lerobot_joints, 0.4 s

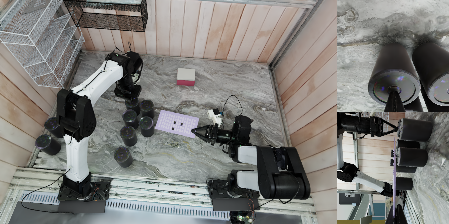R joints -1 76 7 46 -76 61, 210 -146 124, 25 96 -9, 7 -11 -99, 1. L joints -24 122 110 -78 0 -7, 374 131 108, 0 0 -100, -30 -95 0, 0. Camera -120 -24 871, 49 -2 -87, -2 -100 1
{"right_j1.pos": -1.4, "right_j2.pos": 75.8, "right_j3.pos": 7.1, "right_j4.pos": 45.6, "right_j5.pos": -75.9, "right_j6.pos": 61.4, "right_grip.pos": 1, "left_j1.pos": -24.5, "left_j2.pos": 122.1, "left_j3.pos": 110.2, "left_j4.pos": -78.3, "left_j5.pos": 0.4, "left_j6.pos": -7.3, "left_grip.pos": 0}

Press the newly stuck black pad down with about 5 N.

{"right_j1.pos": -1.4, "right_j2.pos": 75.8, "right_j3.pos": 7.1, "right_j4.pos": 45.6, "right_j5.pos": -75.9, "right_j6.pos": 61.4, "right_grip.pos": 0, "left_j1.pos": -26.3, "left_j2.pos": 123.6, "left_j3.pos": 119.7, "left_j4.pos": -86.6, "left_j5.pos": 1.1, "left_j6.pos": -9.2, "left_grip.pos": 20}
